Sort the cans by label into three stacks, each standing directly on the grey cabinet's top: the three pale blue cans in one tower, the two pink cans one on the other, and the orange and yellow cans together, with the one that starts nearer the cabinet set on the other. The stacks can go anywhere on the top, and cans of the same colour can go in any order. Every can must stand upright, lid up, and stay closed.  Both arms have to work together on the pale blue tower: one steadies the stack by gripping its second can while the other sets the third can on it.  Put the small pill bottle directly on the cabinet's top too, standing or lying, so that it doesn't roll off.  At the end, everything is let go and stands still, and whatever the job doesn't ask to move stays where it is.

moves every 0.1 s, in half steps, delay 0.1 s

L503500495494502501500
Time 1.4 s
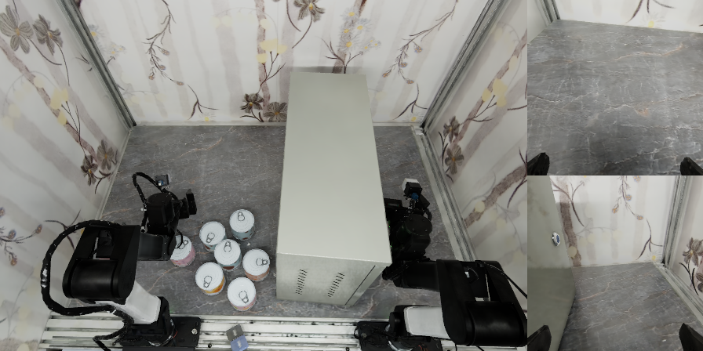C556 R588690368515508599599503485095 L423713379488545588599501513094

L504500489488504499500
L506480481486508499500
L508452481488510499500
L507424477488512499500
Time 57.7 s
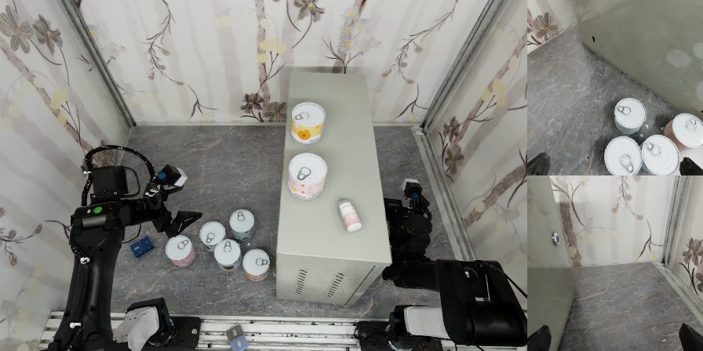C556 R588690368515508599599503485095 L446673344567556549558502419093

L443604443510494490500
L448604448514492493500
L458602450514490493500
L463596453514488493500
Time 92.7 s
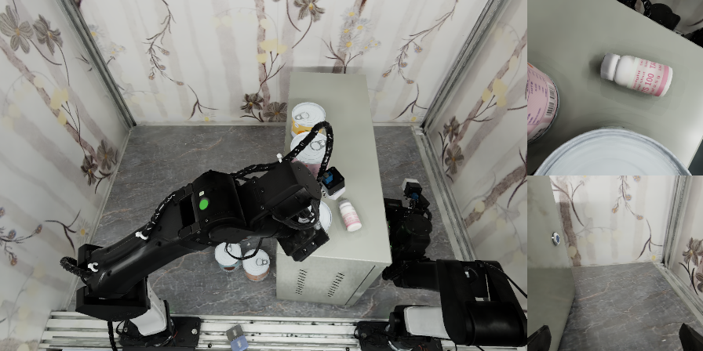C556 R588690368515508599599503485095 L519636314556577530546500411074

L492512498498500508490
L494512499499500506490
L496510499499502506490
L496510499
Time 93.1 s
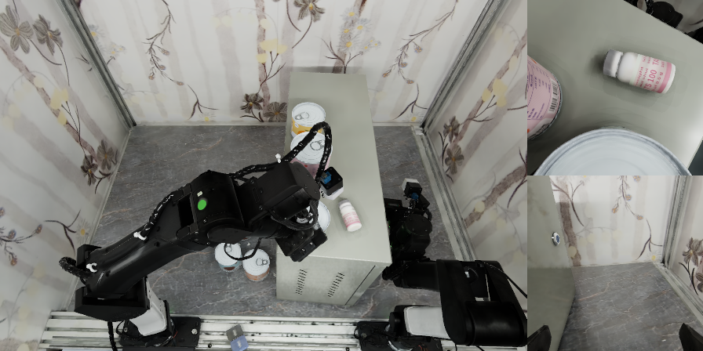C556 R588690368515508599599503485095 L518636314556577530547501412074

L496510499
L496510499
L498510500
L498510500
L498510500499502506521
L498510500499502504521
L502506500500500502516
L520490504502500490500
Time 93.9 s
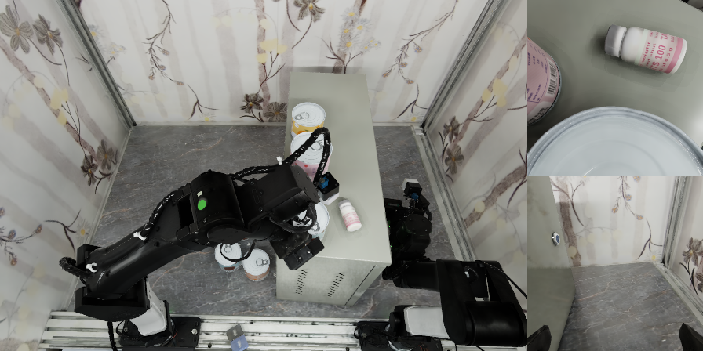C556 R588690368515508599599503485095 L515639313550582529546503411093

L525482505501498486500
L525482505501498486500
L515480497501502486500
L501478488501504486500
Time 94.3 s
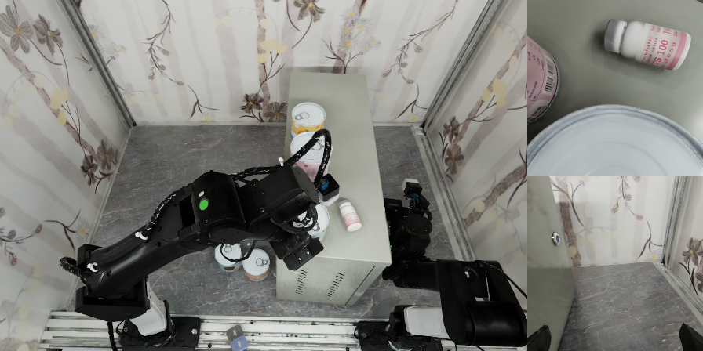C556 R588690368515508599599503485095 L515639314550582529546503411093

L462482469501514488500
L427478451501522488500
L397490445501532488500
L390504450502536490500
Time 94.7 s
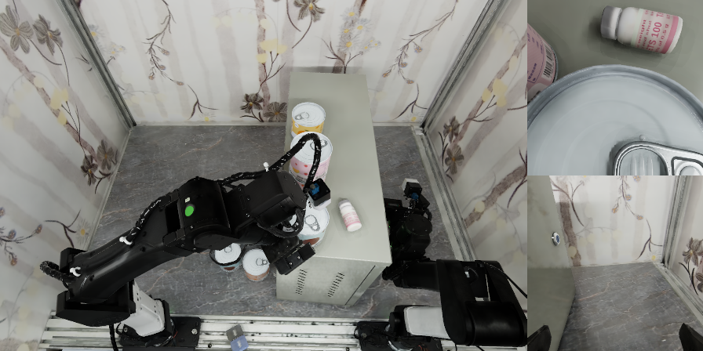C556 R588690368515508599599503485095 L510640311553580527542503409093

L401530477503536488500
L418546503503534486500
L435568527506530483500
L450578534508530481500
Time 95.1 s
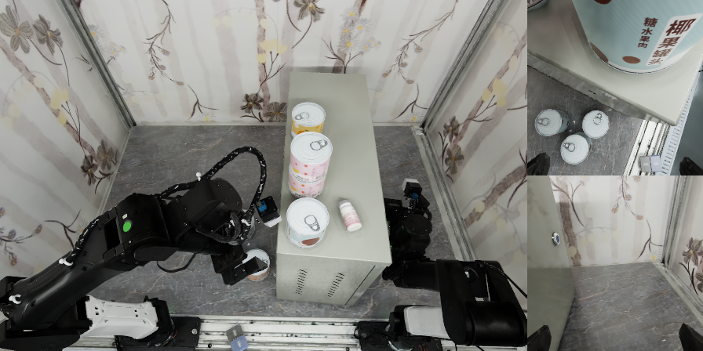C556 R588690368515508599599503485095 L489648309555581520532502405093

L461586539509530475500
L471586541512530472500
L475588540517528467500
L477586538520528463500
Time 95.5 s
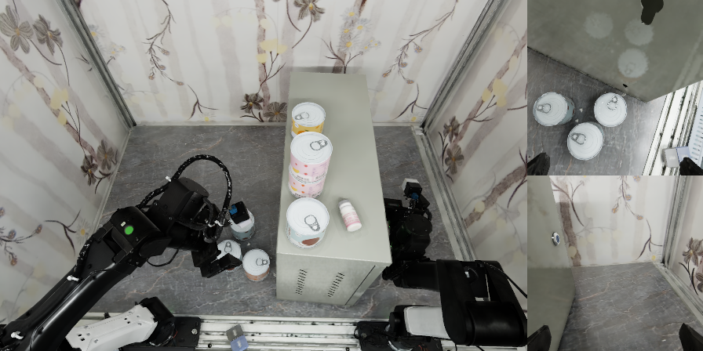C556 R588690368515508599599503485095 L477669318558580518530499405093

L476584538523524460500
L475582540528522457500
L474582533528518457500
L473578529530516457500
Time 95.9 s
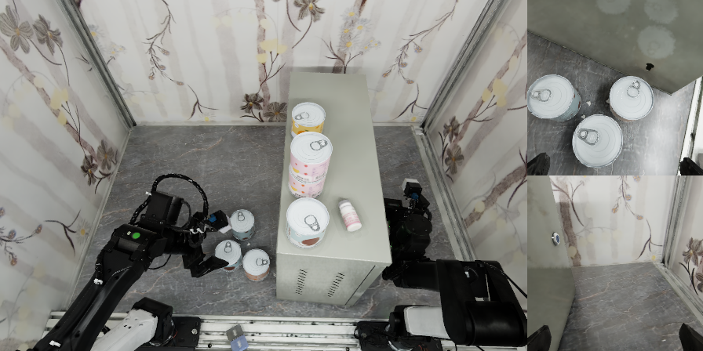C556 R588690368515508599599503485095 L467691325566572519530497405093

L481560522527514461500
L486548517526512465500
L496528509518510471500
L498518502511506478500
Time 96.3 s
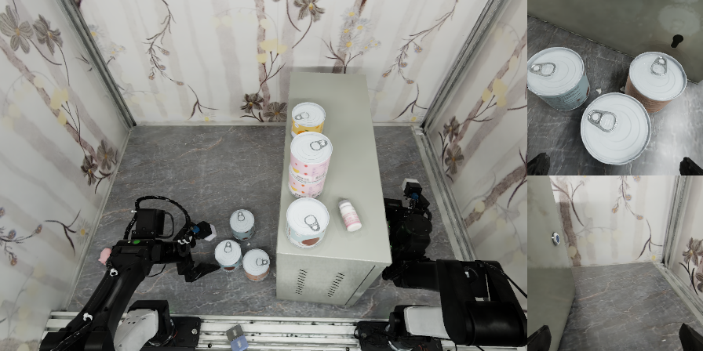C556 R588690368515508599599503485095 L460708328574563524532497405093

L506496499510508482500
L511488498508508483500
L513484495505508485500
L514484493503506486500
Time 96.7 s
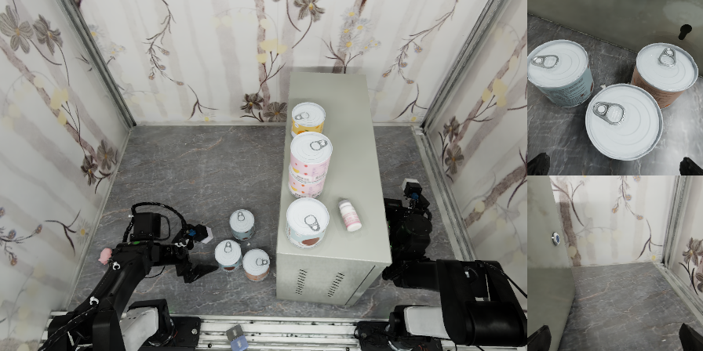C556 R588690368515508599599503485095 L458710329576560525531500405093

L512484490501504486500
L512484490501504486500
L510486490501504488500
L510488494500504490500
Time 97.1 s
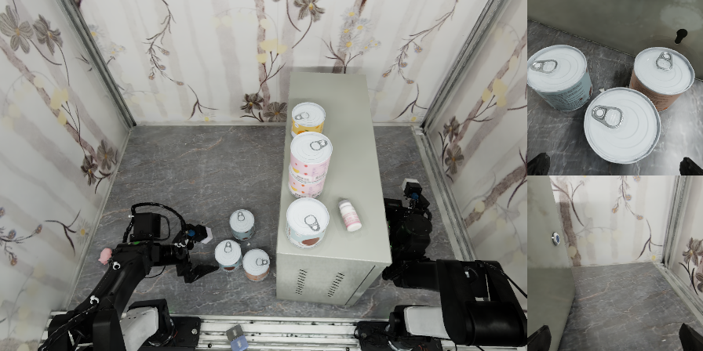C556 R588690368515508599599503485095 L459710329579557525530500405093

L507492495501502494500
L503496497
hold
hold
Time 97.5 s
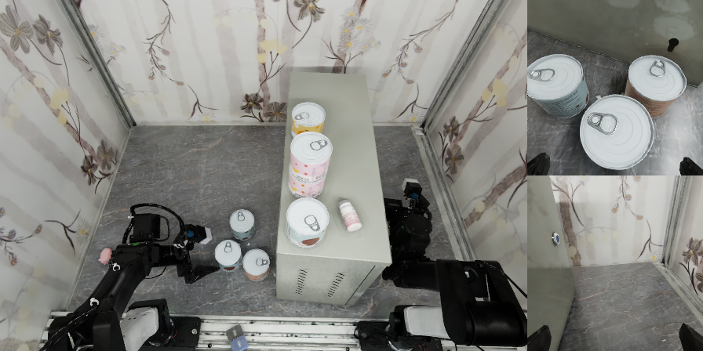C556 R588690368515508599599503485095 L460708328581554524529500404093

hold
hold
L499514506
L497526512502496502500
L501540513
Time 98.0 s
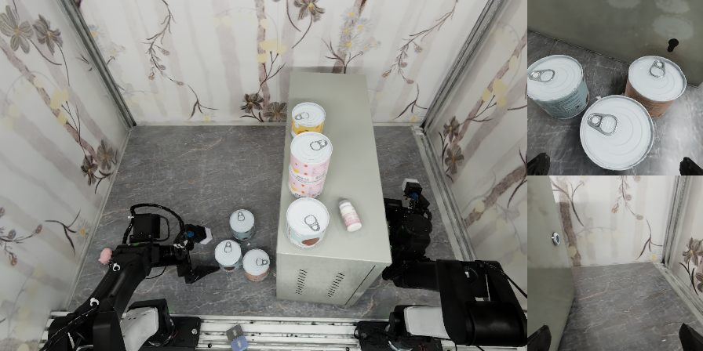C556 R588690368515508599599503485095 L460709328581554524529500404093

L505544513
L509538516
L511532517505498505500
L510524519505498505500
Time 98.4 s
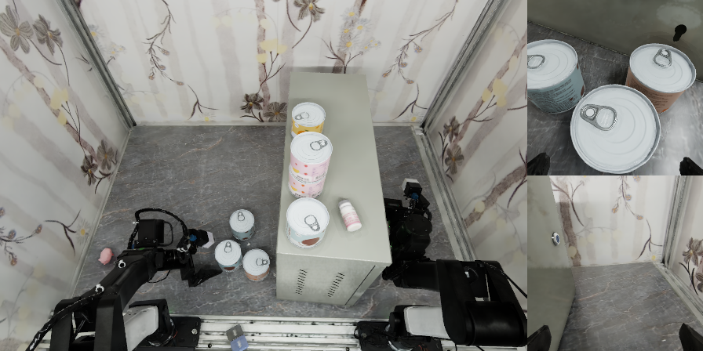C556 R588690368515508599599503485095 L461715328581553524530498404093

L510522519505496507500
L508520518503494507500
L508520518503494507500
L506518518503494507500
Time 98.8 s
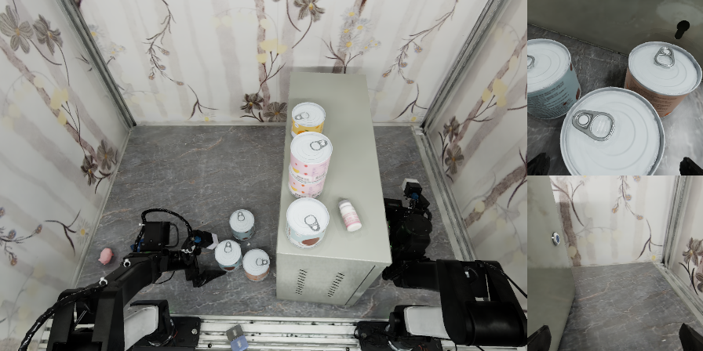C556 R588690368515508599599503485095 L464718328582553524529498404093

L506518518503494507500
L506514518503496507500
L506514518503496507500
L506514518503494507500
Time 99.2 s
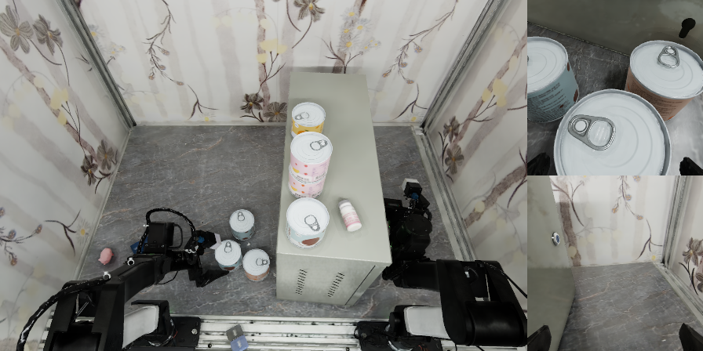C556 R588690368515508599599503485095 L466720329582553523529498404093

L506514518503494507500
L507514516503494507500
L506512518503494507500
L508510518505494507500
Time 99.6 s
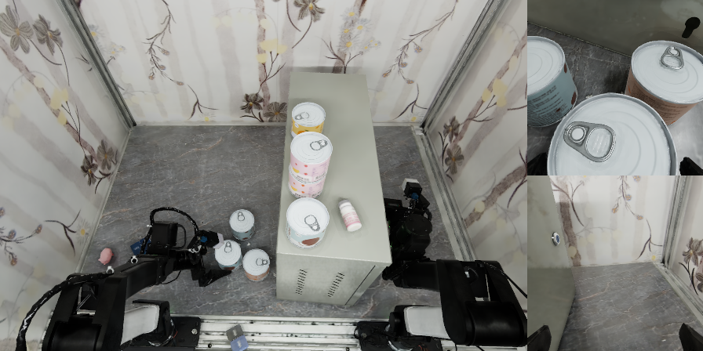C556 R588690368515508599599503485095 L467721329582553523529498404093

L508512518505494507500
L508512518505494507500
L508512520503494507500
L510508521505494507500
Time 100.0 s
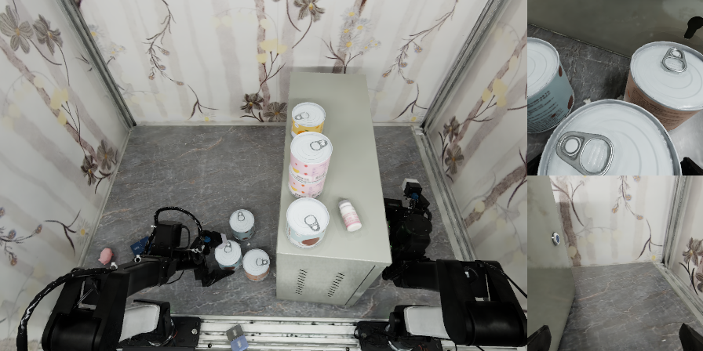C556 R588690368515508599599503485095 L469722330582553523529497404093

L512508521505494507500
L512506519505496505500
L511510515503496505500
L505508513503496505500
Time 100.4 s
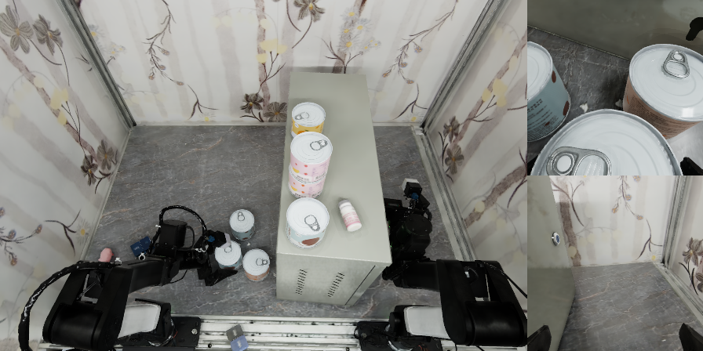C556 R588690368515508599599503485095 L471722330582553522528497404093

L503506515505496505500
L499504514505494505500
L499504514505494505500
L499506512505494507500
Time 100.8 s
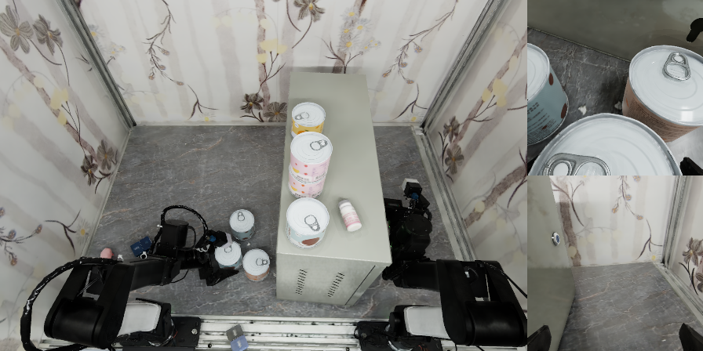C556 R588690368515508599599503485095 L472723330582553522528497404093

L499504512505496507500
L497504512503496505500
L498502510
L498500508
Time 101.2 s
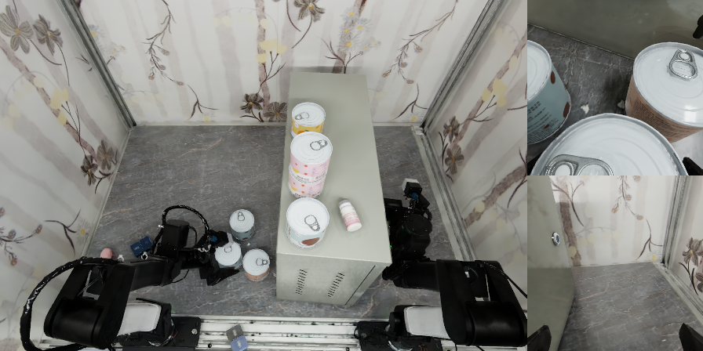C556 R588690368515508599599503485095 L472723331580555523529498404093

L499500504
L502498502
hold
hold
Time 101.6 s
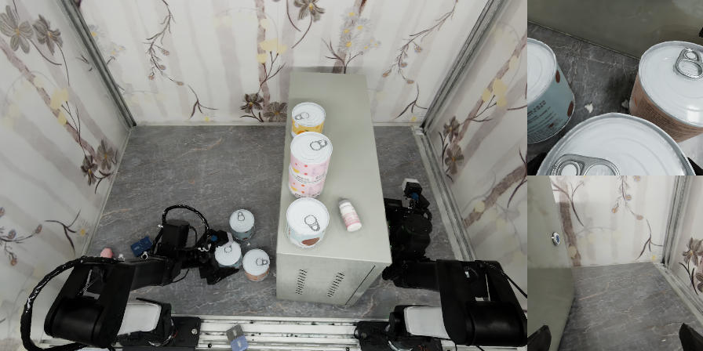C556 R588690368515508599599503485095 L472723331580555524530499405093

L502498500500500500465
L502498500502500500465
L502498502502500500481
L500498502502500500485
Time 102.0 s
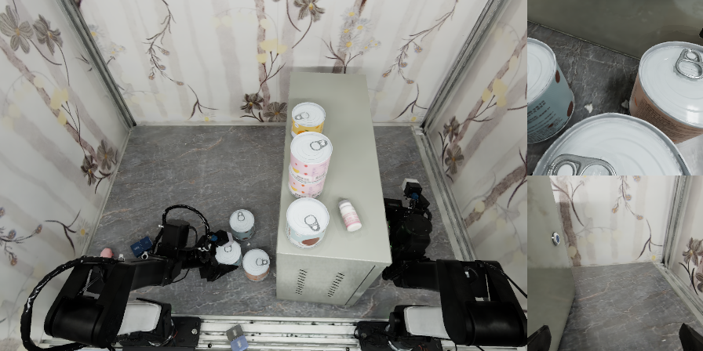C556 R588690368515508599599503485095 L472723331580555524530499405074

L500498502502500500485
L500498500502500500485
L499494496498502500490
L496490489494502501490
L490470488489498502490
L488450491487494501490
L490410498492490500490
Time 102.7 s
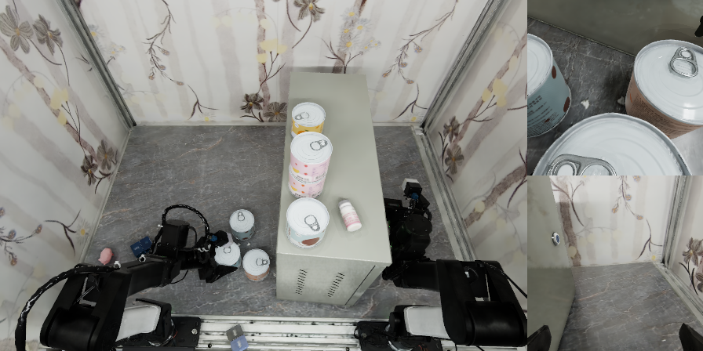C556 R588690368515508599599503485095 L471722330579557523531497405074

L494382501492486500490
L503362497492484500490
L512358492490484500490
L522362482486486499490
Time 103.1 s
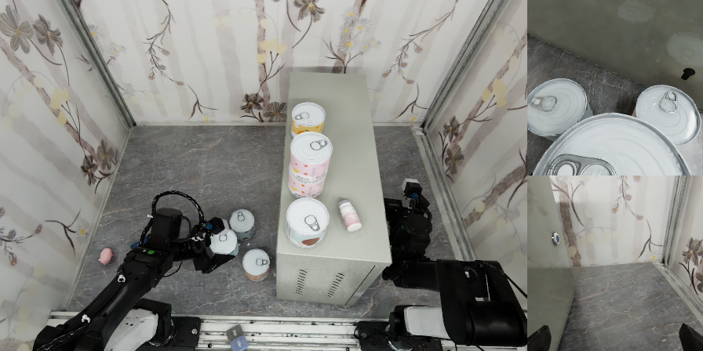C556 R588690368515508599599503485095 L471702332577556531537501407074

L525366481485486501490
L525362479490484500490
L523356478494484501490
L519352478496482499490
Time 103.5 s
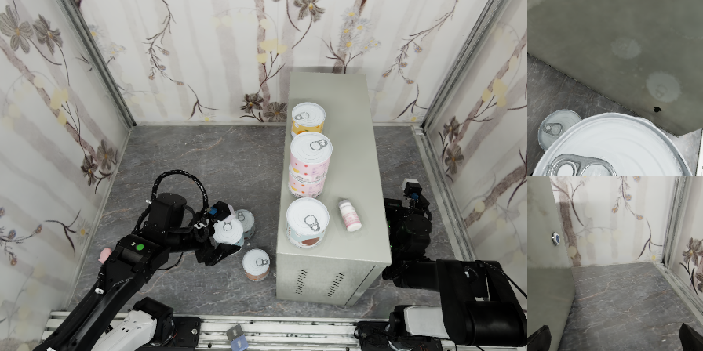C556 R588690368515508599599503485095 L477681329575559531539498408074

L517348477498482500490
L515352477500482500490
L515358477498482502490
L511360476500480502490
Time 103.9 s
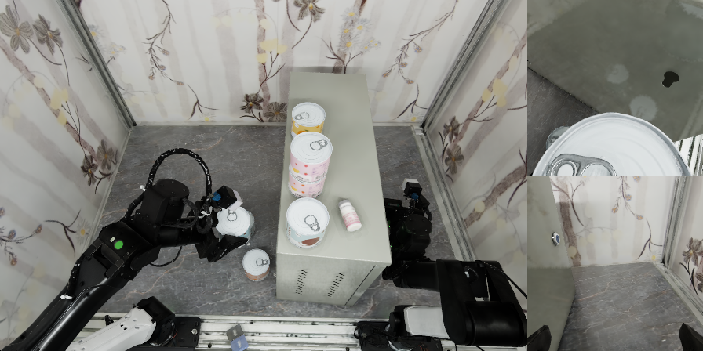C556 R588690368515508599599503485095 L483654323573559533542499409074

L511358476500480500490
L510360473502480498490
L508364473502480498490
L507380475504482499490
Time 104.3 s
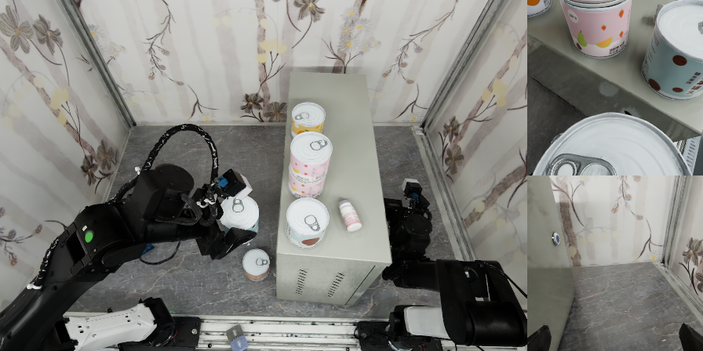C556 R588690368515508599599503485095 L487634317572560534543500410074

L505394477504484499490
L502420482503484497490
L499436487503484497490
L497452495503488495490
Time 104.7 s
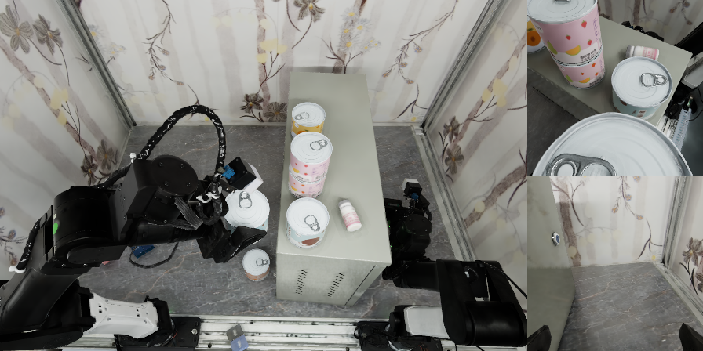C556 R588690368515508599599503485095 L492617309572560535543501410074

L502454500506492491490
L501464506506492489490
L500470508506494489490
L500474510506494489490
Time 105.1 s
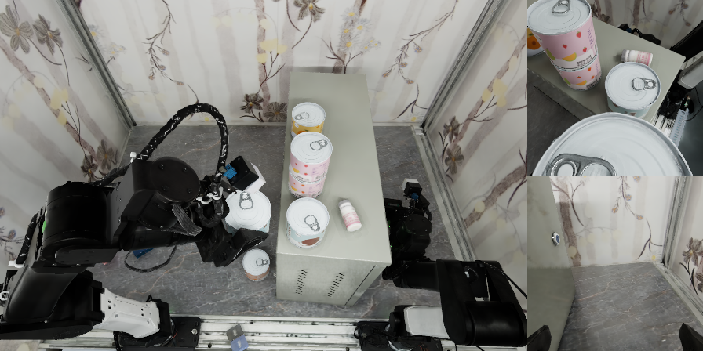C556 R588690368515508599599503485095 L492615308571560536544501410074

L499472512506494489490
L499472512506494489490
L502472511506494489490
L502472511504494489490
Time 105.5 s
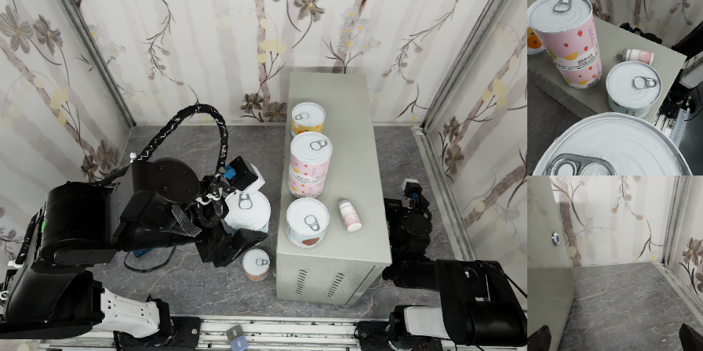C556 R588690368515508599599503485095 L492615308571560537545502411074

L504478509504496491490
L507482506502498492490
L507488504501500494490
L505492503
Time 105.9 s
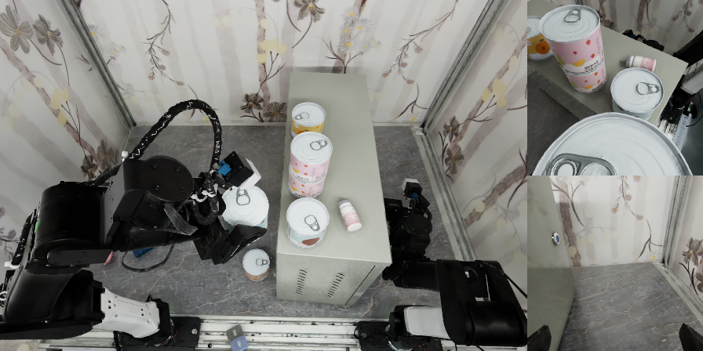C556 R588690368515508599599503485095 L492612309572558539546502411074

L504494501
hold
hold
hold
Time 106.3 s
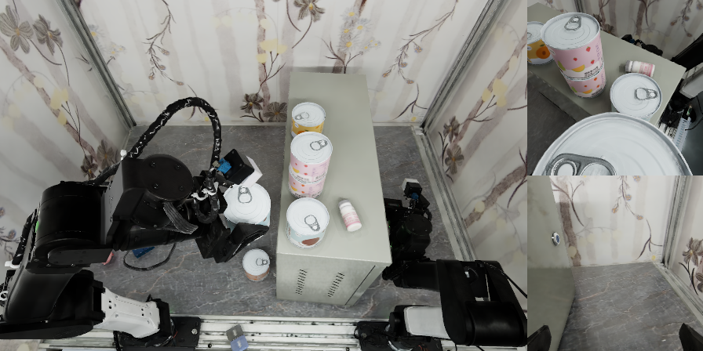C556 R588690368515508599599503485095 L492611309573556539546502411074

hold
L514498503500500498490
L527494508501498496490
L559496513
L583496516
L600498520
L605500516500500498490
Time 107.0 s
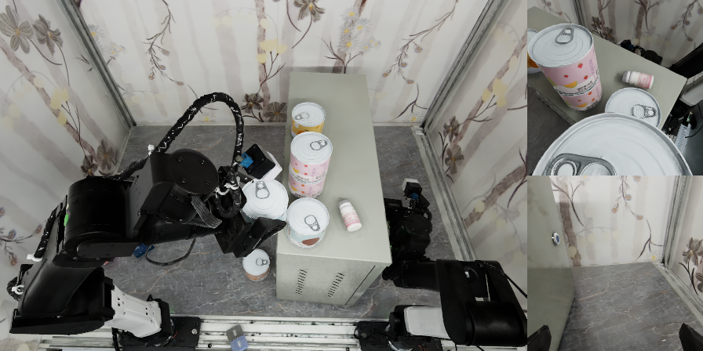C556 R588690368515508599599503485095 L501611311573556539547501412074

L587502515
L571500513503502497490
L545496510
L529492508
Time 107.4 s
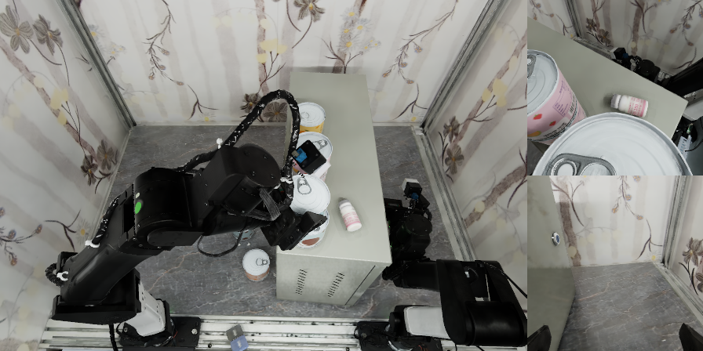C556 R588690368515508599599503485095 L517614314572557539546502411074

L513492505501500494490
L505496503
L502506500
L498516498
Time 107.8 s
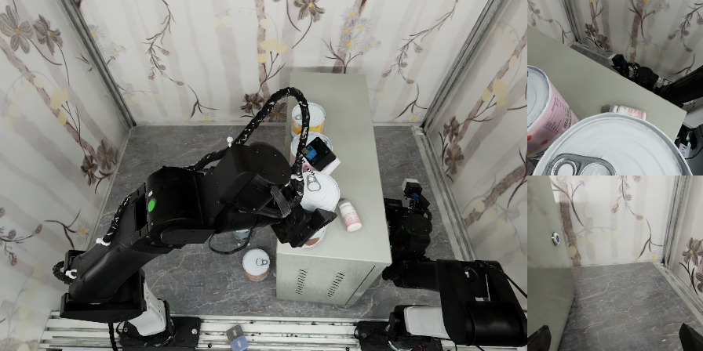C556 R588690368515508599599503485095 L520614315574555539546501411074

L493516496
L487504495
L481500494503500495490
L479508493500500500490
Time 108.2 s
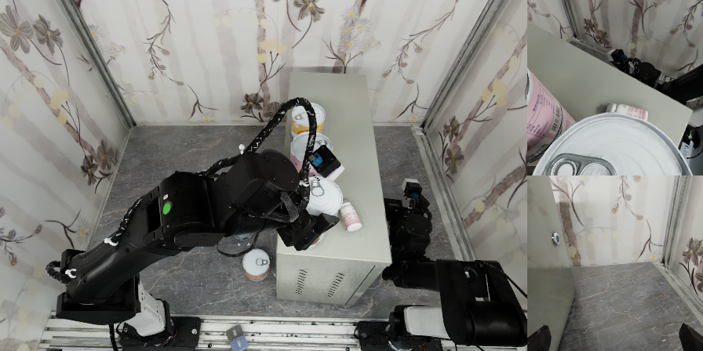C556 R588690368515508599599503485095 L521618315573556539546501411074

L481508494
L483508494
L485508495
L485508495
L484508497
L482508496
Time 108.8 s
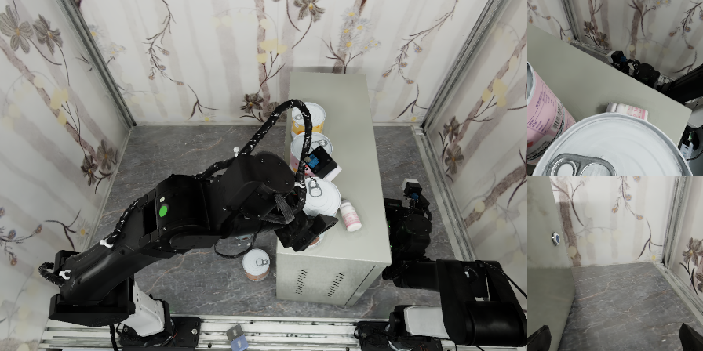C556 R588690368515508599599503485095 L521618315574555539546501411074

L484508497
L486508497
L490506498
L492506498
